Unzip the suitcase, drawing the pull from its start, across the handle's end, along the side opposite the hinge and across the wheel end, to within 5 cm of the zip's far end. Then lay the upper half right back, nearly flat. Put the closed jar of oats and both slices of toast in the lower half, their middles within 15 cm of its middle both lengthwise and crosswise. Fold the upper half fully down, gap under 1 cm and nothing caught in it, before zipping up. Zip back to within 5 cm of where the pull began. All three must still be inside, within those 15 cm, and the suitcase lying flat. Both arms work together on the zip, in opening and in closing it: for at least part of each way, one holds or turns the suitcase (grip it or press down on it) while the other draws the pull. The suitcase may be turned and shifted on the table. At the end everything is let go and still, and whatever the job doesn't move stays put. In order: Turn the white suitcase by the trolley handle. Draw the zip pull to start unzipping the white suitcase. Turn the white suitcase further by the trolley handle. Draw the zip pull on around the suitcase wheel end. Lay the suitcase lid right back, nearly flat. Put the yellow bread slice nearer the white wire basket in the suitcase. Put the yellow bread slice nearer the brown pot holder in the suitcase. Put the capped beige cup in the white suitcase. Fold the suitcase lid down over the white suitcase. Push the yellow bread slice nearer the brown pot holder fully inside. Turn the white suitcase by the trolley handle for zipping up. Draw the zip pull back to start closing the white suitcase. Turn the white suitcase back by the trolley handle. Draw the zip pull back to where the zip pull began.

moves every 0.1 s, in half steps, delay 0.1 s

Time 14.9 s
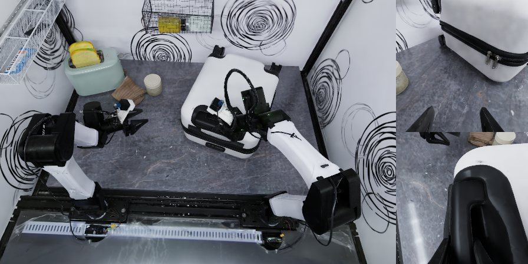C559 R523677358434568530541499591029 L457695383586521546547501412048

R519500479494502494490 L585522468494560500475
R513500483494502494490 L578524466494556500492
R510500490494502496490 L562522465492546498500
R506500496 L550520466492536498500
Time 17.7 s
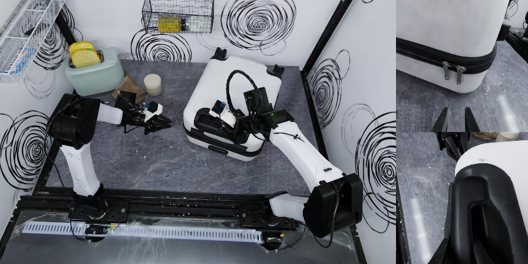C559 R526677355435571527539500592029 L482702377597523497498498400019

hold
hold
L520500499
L536500498
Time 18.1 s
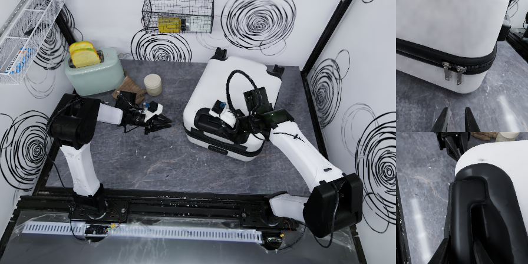C559 R526677355435571528540500592029 L482701377597523497498499400019

L540502498
L534510502
L524514509500492504500
L518514509500492506500
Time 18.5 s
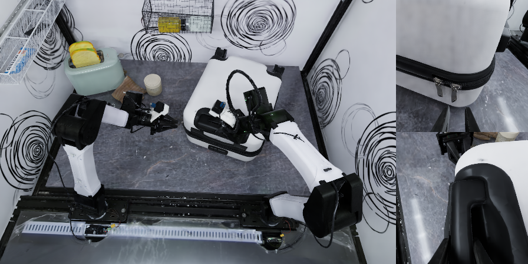C559 R525677355435571528540500592029 L489700376598521494494499400019

L516514507500492506500
L514512509500492504500
L512514509500492504500
L512514507500494504500
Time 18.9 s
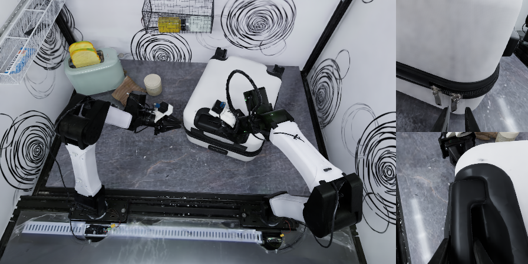C559 R525677355435571528540500592029 L492701376598521495495498400019

L512514507502494504500
L512512507502494504500
L506510508502492504500
L502508510502492504500
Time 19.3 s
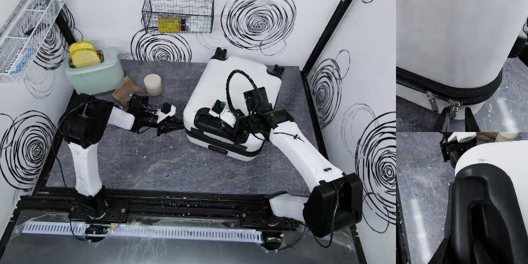C559 R525677355435571528540500592029 L494702376597521494495498400019

L498508510502492504495
L496510508502494504495
L496510506502494504493
L496510506500494506494
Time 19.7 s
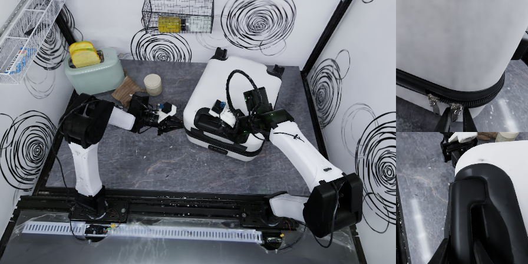C559 R525677355435571528540500592029 L495702376598521495495498400014

L496510504500496504495
L496510502498496504495
L496510502496496504495
L496510500494496504506
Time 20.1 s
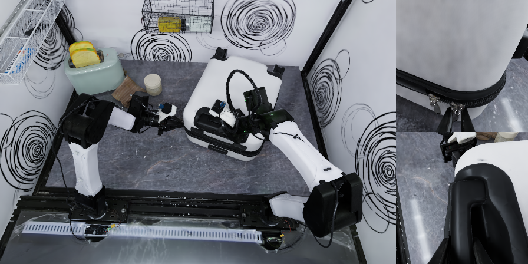C559 R525677355435571528540500591029 L495702377598522497496502400011

L496508498492496504500
R502502496 L496508498492498504500
R502502496 L496508496492498502500
L498506498494498502500
L498506498494498502500
L498506498494498502500
L498506498494498502500
L498506498494498502500
L498506498494498502500
L498506498494498502500
L498506496494498502500
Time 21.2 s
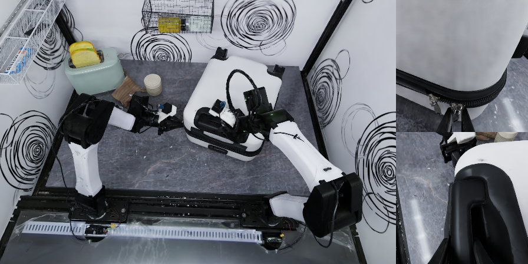C559 R525677355435571528540500591029 L495702377597522497496502400011

L498506496494500502500
L500506496494500502500
L500506496
L500504496
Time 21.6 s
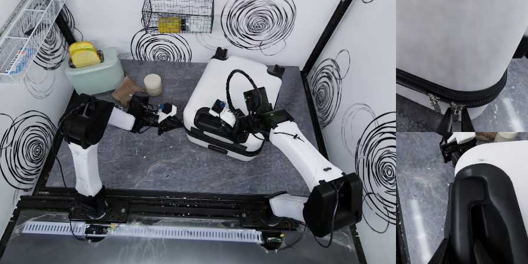C559 R525677355435571528540500591029 L495702377597522498497502400011

L496506498
L494506498
L496506498
L496506498
L496506498
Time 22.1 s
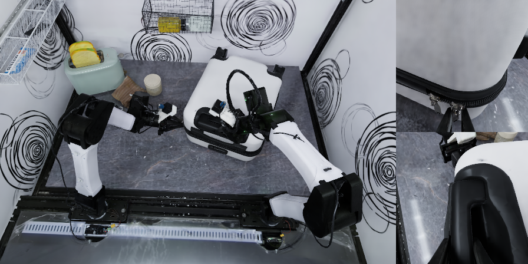C559 R525677355435571528540500591029 L495702377597523498497501400011

L496506498
L496506498
L496506498
L498506498
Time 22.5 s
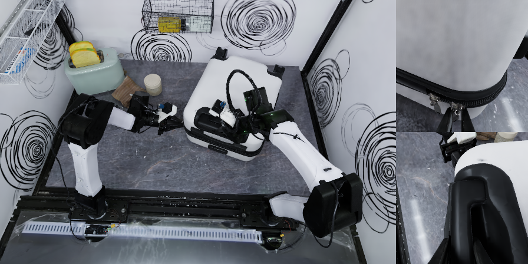C559 R525677355435571528540500591029 L495702377597523497497501400011

L498508498
L496506500
L496508500
L498506500
L498506498
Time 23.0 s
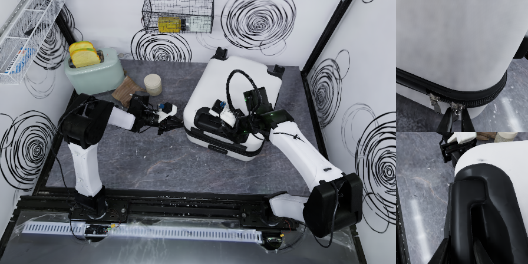C559 R525677355435571528540500591029 L495702377597523497497501400011

L498506500
L496508500
L498508500
L498506500498500500514
L498508500498500500506
L500500502506500498500
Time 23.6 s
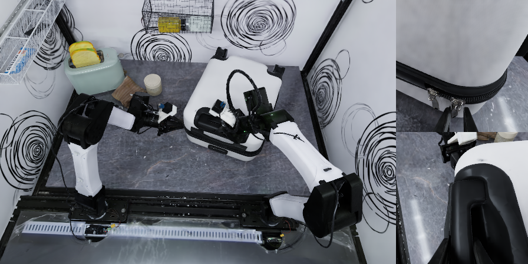C559 R526677355435571528540500591029 L494705376596526496499492400018

L511468514527504489500
L513450521535506486500
L515450521535506486500
L513452519533506486500
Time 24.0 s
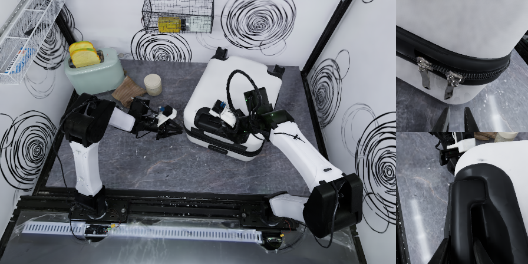C559 R526677355435571528540500592029 L493709374596529496500484401018

L513456519531504486500
L511460518525504489500
L509468514520504491500
L506478508514502493500
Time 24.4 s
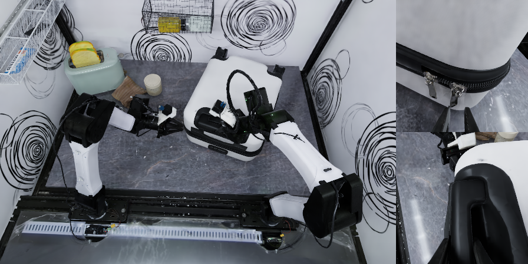C559 R526677355435571528540500592029 L493706376597526497499493400018

L504486504508502496495
L502490500506502496495
L502492500504502498493
L502494500504502498494
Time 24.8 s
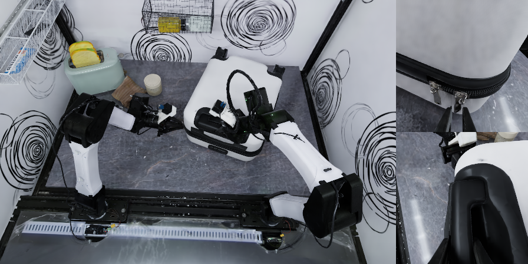C559 R526677355435571528540500592029 L494705377597525498498497400012

L502496500502500498495
L502496500502500498495
L500496500502500498495
L500496500502500498495
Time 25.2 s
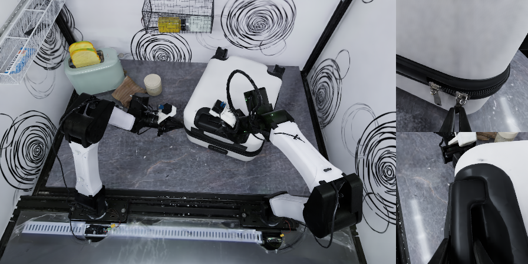C559 R526677355435571528540500592029 L494705377597524498498498400006

L500496500502500498506
L500496500
L500496500
hold
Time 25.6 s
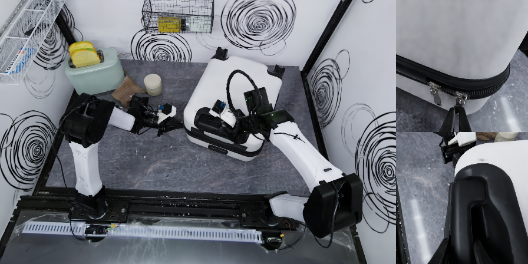C559 R526677355435571528540500592029 L494705377597524498498499400006

L500496500
hold
hold
hold
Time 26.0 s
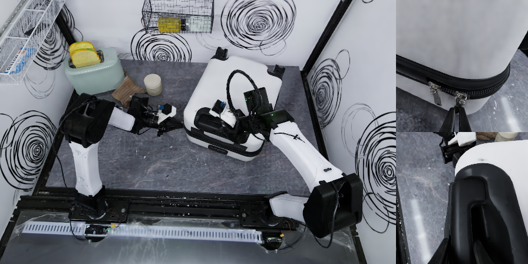C559 R526677355435571528540501592029 L494705377597524498498499400006

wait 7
L502496500500496500500
L500496502500492500500
L500496502500488500500
L498496502502486502500
R500498502502502500490 L496496506502480502500
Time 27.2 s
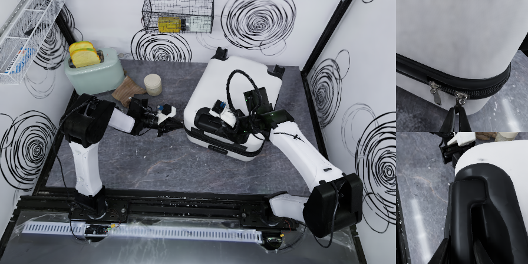C559 R526677355435571528540501592029 L494705377597523500501498400006

L497494514502474504500
L497494512502470504500
L494494510504466504500
R500498500502504500490 L494496508504462502500
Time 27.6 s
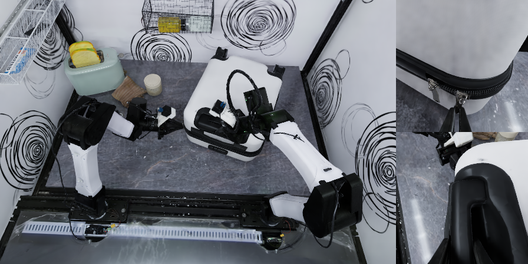C559 R526677355435571528540501592029 L494705376597524509510498400006

L492496510504460502500
L493494512504458502500
L493494512504456502500
R504500504502504502490 L494496510504456500500
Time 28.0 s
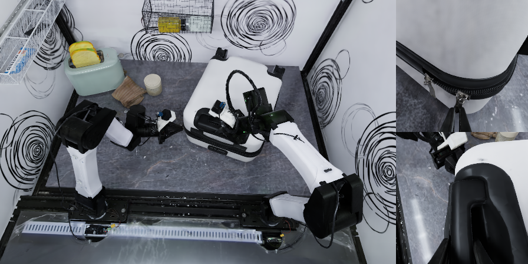C559 R525677354436571528540501591029 L493705374594525522523498403006

R504500504 L494496510504456500500
R502500504 L495496512506456500500
R502500506500506500490 L493496512504456502500
R502500506 L491496512506458502500
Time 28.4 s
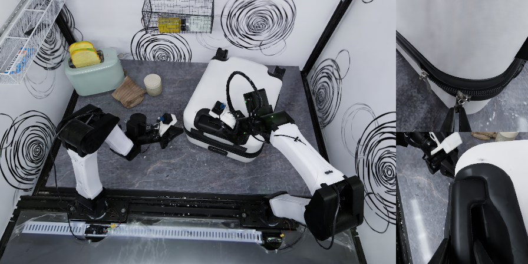C559 R525677354436571528541501591029 L494705371590525536537498407006

R502500506 L491496512506458502500
R502500506 L491496514508458502500
R502500506500506500490 L489496515508458502500
R502500506500506500490 L489496513508458500500
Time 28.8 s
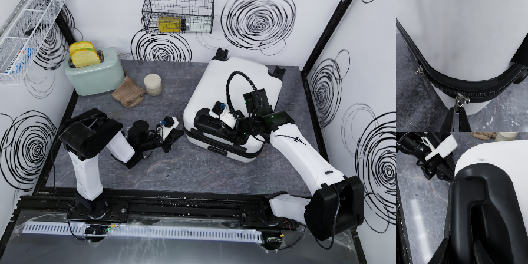C559 R525677354436571529541501591029 L495705369585525547549498413006

R502500506 L487494513508458500500
R502500506 L486494511508458500500
R502500504 L486494511510460500500
R502500504 L486494511510460500500
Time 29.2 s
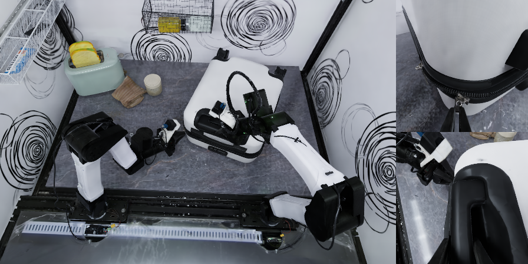C559 R525677354436571529542501591029 L495705368578525558560498420006

R502500504500504500490 L486494511510460500500
R502502504 L486496511512460499500
R502502504 L484496511512460499500
L484498511512460499500
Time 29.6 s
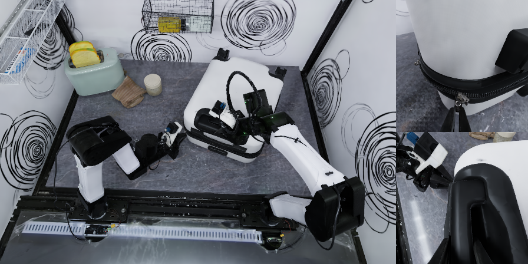C559 R525677354436571530543501590029 L497705366571524566569498427006

L486498509512460499500
L486502509510460502500
L486506509508460504500
L496502504508464506500
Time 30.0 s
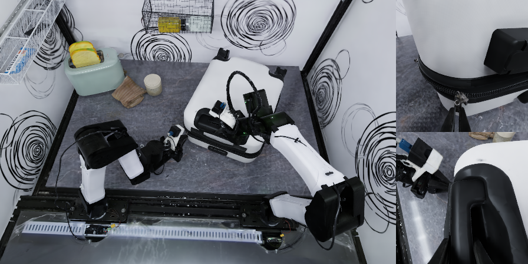C559 R525677354436571530543501590029 L498705365563522574576499436006

L506498502508466506500
L528496491508476504500
R502500502500504500490 L547494484508486502500
L539494488508490502500
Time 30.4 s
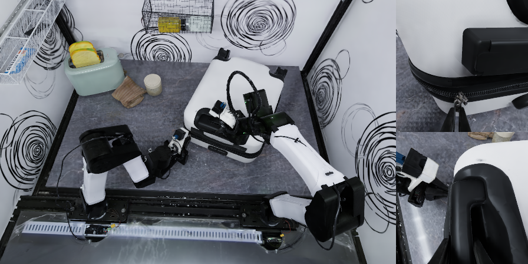C559 R525677354436571530544501590029 L502705362556522580582500443006

R500502500 L537492488508498502500
R496502502500502498490 L535490486508502500500
R490502504500504498490 L524490491508502500500
R482502505500506498490 L512490495510502500500
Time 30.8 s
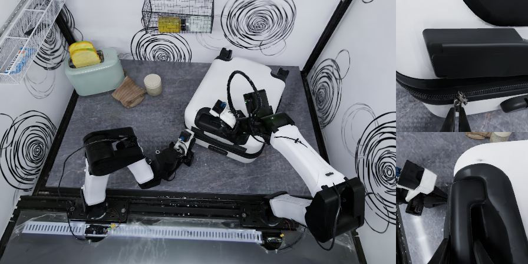C559 R526677355437571532546501589029 L506705361555523580582500443006

R476502509500508498490 L500490502510502500500
R475500511500508500490 L494490504510504500500
R471502513502508500490 L486490509510504500500
R467502516502508500490 L479490511510504500500
